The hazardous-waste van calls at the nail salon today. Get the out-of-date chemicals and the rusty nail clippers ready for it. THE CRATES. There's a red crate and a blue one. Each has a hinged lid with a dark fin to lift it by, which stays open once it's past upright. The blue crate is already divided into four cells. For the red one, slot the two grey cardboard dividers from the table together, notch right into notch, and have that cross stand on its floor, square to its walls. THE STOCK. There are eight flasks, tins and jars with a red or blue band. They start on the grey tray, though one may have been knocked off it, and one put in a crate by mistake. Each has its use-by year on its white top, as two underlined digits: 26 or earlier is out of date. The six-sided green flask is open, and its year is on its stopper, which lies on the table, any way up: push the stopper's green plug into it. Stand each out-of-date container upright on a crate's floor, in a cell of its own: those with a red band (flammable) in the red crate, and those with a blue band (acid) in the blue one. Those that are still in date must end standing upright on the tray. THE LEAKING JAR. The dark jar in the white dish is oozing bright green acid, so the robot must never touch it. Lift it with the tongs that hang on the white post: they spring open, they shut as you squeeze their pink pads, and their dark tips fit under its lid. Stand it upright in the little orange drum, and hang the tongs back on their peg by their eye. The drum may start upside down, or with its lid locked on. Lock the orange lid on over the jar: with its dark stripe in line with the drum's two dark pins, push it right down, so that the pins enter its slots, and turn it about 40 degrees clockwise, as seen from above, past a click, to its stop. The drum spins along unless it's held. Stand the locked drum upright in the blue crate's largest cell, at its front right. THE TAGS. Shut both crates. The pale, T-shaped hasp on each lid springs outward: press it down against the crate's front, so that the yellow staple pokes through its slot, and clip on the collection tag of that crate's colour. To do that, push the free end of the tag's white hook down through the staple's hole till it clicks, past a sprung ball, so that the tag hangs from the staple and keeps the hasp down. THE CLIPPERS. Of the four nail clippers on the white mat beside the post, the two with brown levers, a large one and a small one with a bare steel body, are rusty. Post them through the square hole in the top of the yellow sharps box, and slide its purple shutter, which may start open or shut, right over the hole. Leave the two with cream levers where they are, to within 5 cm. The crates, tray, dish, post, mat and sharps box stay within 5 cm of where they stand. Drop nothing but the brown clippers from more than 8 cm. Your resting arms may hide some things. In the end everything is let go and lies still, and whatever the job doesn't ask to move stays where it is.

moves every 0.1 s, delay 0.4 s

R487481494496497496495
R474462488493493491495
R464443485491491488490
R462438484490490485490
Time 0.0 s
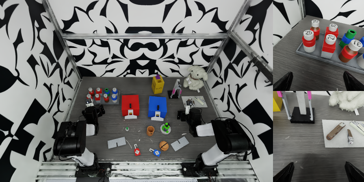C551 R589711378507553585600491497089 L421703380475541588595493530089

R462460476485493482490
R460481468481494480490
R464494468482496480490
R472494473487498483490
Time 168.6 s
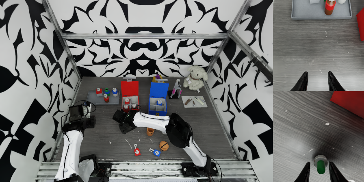C551 R482716344489597522588499548031 L427690346499582558600500501034

R500500500500500500492
R500500500500500500492
R500500500500500500493
R500500500500500500495
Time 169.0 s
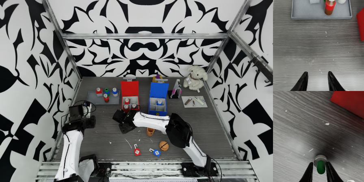C551 R482716344489597522588499548020 L427690346499582558600500501034

R500500500500500500495
R500500500500500500495
R500500500500500500506
hold
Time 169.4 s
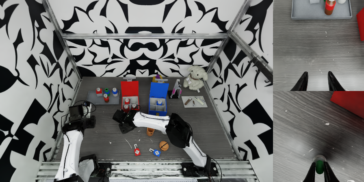C551 R482716344489597522588499548013 L427690346499582558600500501034

hold
hold
R504485502502499504500 L509499500495498494506
R507471505505499507500 L518497501490497488506
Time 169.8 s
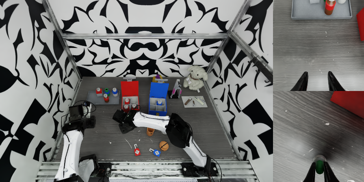C551 R482716344489597522588499548013 L427690346499582558600500501034

R507471505505499507500 L516496501490497488500
R509472510508498513500 L521490503490497485500
R506474515513497520500 L526490501488496483500
R508474517516497525500 L532490501485496479500
R499467521519496529500 L534491500483496477500
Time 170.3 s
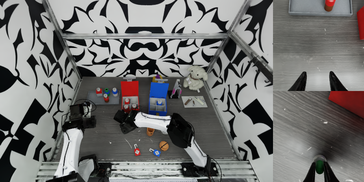C551 R484715344488597523588500548013 L428691345502585553600496503039

R492462521520496531500 L534491498482495476500
R488457519521495532500 L536491497482495476500
R487450515521495533500 L537490496482495476500
R485443514522495533500 L538490495481495476500
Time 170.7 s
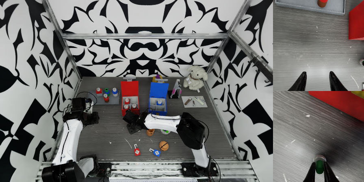C551 R493715346478593529587505549013 L435688347513590542598482508039

R485437513523495534500 L537489496481495476500
R486433512523496534500 L537489496481495475500
R489431510523496534500 L537488496480495475500
R491428508524496533500 L538487496480495475500
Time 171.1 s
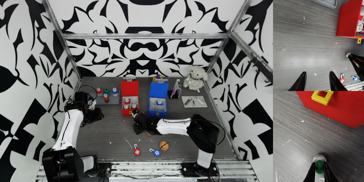C551 R498714348460582541584515553013 L443686347530591529591464518039

R489426505524497533500 L538486496480495475500
R488425501524497533500 L538485496480495475500
R484425496524497533500 L538485496480495475500
R481425491524498533500 L538484497480495474500
